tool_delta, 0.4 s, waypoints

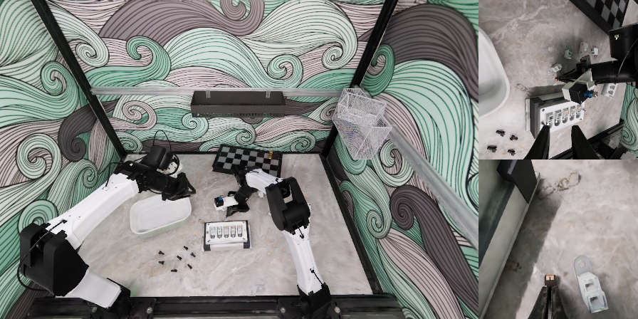R -35 838 476, -48 84 -24, -41 3 91, 4. L -172 643 450, 51 81 29, 83 -55 10, 22. Camera 854, 1 72 69, 100 -1 0

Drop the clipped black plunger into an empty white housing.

R511499485501505505496 L492505524486464475501
